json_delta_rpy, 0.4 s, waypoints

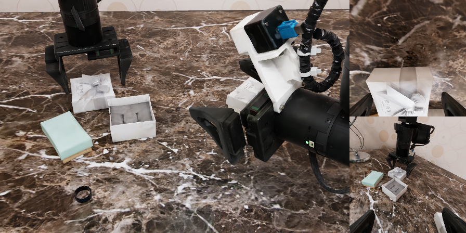R 205 -53 141, 72 68 -18, 70 -68 21, 95. L 380 152 32, 2 -2 -100, 25 -97 2, 94. Camera -146 9 397, 76 0 -65, 0 -100 -1

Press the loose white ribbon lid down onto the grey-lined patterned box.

{"right": {"position": {"x": 0.0, "y": 0.0, "z": -0.1}, "rotation": {"roll": 0.1, "pitch": -0.1, "yaw": 0.0}}, "left": {"position": {"x": -5.1, "y": 5.0, "z": -10.2}, "rotation": {"roll": 1.0, "pitch": 1.5, "yaw": 0.5}, "grip": 1.00}}
